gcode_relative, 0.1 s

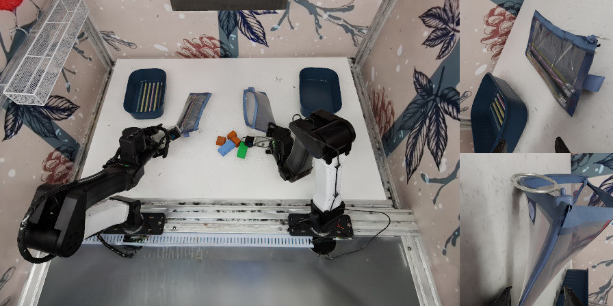R 365 -164 30, 91 16 -37, 39 -9 92, 39. L 308 229 109, 88 -23 -41, -47 -45 -76, 37. Camera -198 -36 882, 47 3 -88, 1 -100 -2

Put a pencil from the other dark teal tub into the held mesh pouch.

T1 G91 G1 X-0.2 Y-1.8 Z-0.6 A0.7 B0.2 C-0.4 S40.4
T2 G91 G1 X0.0 Y0.0 Z0.0 A0.0 B0.0 C0.0 S37.7
